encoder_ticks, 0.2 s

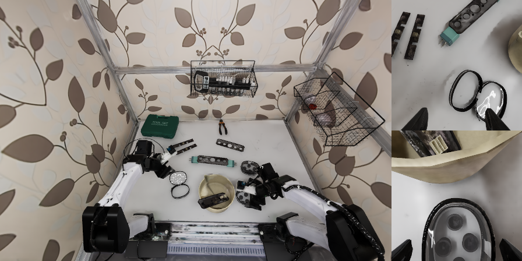R joints 18 66 25 -35 -25 -57, 157 -174 37, 9 47 -88, 98 -19 -1, 93. L joints -2 69 49 -46 28 45, 267 219 150, 36 -48 -80, -79 -61 1, 62. Camera -145 48 887, 66 4 -75, 1 -100 -4
2251,2794,2330,1646,1767,1396,93,2031,2837,2608,1525,2368,2562,62

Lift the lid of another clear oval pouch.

2252,2800,2339,1641,1768,1396,93,2031,2837,2608,1525,2368,2562,63
